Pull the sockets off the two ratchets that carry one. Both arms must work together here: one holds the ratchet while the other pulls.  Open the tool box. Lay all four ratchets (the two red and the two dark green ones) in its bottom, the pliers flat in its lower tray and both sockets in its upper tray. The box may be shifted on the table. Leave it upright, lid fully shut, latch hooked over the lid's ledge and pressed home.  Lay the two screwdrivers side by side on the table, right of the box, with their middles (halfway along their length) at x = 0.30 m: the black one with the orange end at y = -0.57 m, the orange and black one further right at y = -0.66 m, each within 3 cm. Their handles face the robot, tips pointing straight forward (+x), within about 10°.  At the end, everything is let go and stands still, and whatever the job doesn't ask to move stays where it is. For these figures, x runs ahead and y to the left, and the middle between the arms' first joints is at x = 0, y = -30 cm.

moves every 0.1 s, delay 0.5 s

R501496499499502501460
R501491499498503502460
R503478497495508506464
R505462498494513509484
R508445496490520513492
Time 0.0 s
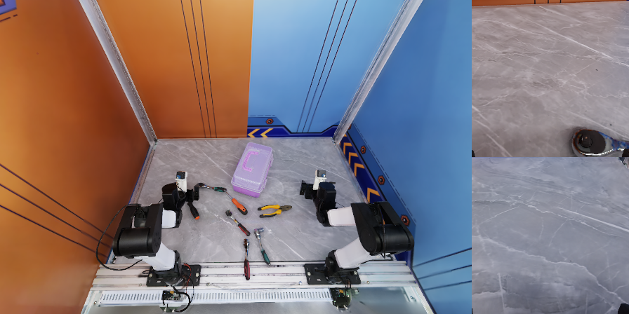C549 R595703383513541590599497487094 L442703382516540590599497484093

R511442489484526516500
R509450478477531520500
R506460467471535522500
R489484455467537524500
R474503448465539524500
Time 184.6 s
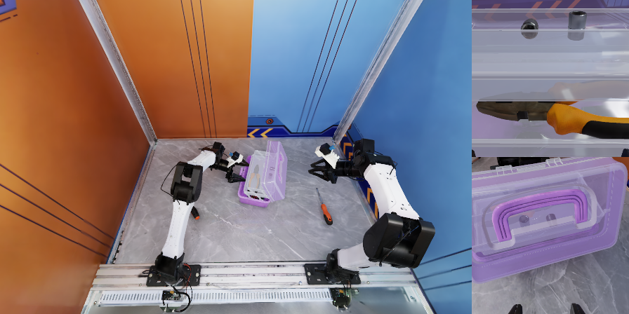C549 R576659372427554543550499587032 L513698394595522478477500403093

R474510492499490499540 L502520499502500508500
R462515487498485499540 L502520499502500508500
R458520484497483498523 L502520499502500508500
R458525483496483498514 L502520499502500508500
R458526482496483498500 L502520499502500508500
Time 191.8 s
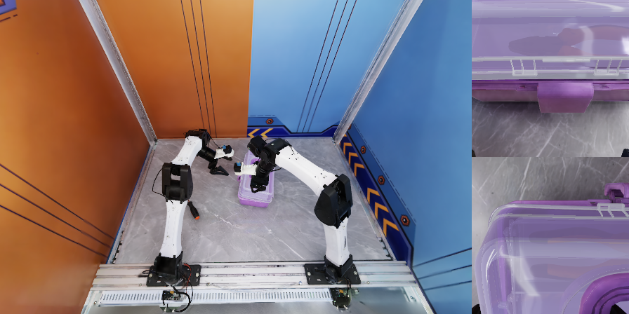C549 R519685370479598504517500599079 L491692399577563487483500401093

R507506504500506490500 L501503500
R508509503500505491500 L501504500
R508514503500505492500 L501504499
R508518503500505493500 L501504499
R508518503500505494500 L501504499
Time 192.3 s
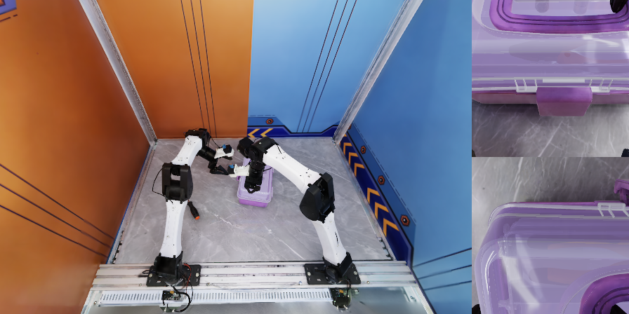C549 R516687371491600501518500598079 L491691399577563488483501401093

R508517503500505494500 L501504499
R508517503500505494500 L501504499
R508517503500505493500 L501504499
R508518503500505493500 L501504500
R508517503500505493500 L501504500
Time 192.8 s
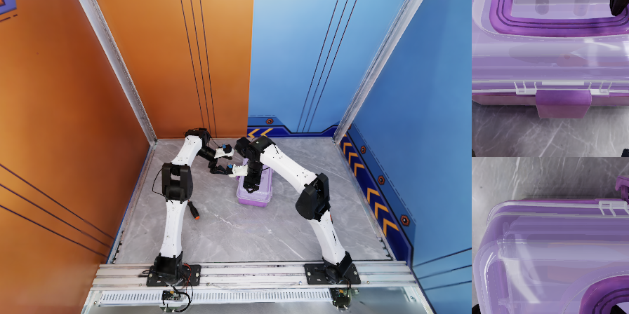C549 R516687371493600501518500598079 L491691399577563488483501401093

R508517503500505493500 L500504500
R508517503500505493500 L500503500
R508517503500505493500
R508517503500505493500
R508517503500505493500
R508517503500505493500 L500500499500500500494
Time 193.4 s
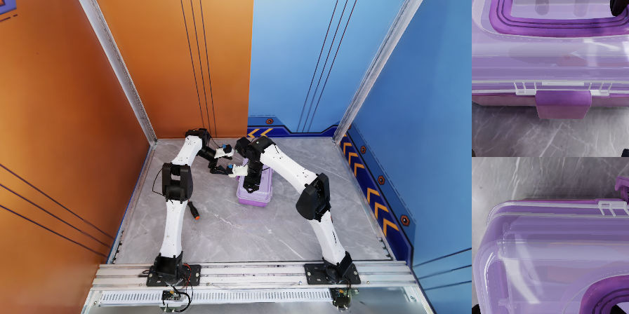C549 R516687371493600501518500598079 L491692399577562487483500401093

R508518503500505493500 L500500500500500500494
R508517503500505493500 L500500500500500500488
R508517503500505493500 L500499500500500500488
R508517503500505493500 L500499500500500500488
R508517503500505493500 L500499500500500500488
R508517503500505493500 L500499500500500500488
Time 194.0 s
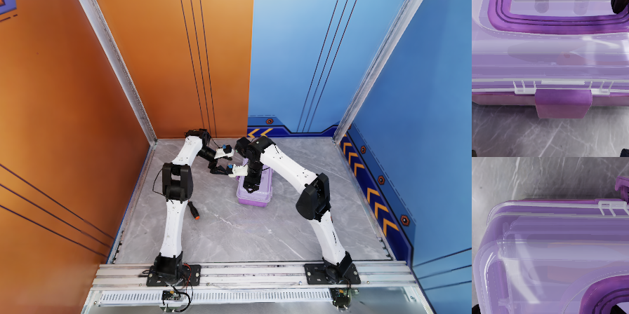C549 R516687371493600501518500598079 L491692399577562487483500401088

R508517503500505493500 L500499500500500500488
R508518503500505493500 L500500500500500500488
R508517503500505493500 L500499500500500500488
R508517503500505493500 L500499500500500500488
R508517503500505493500 L500499500500500500488
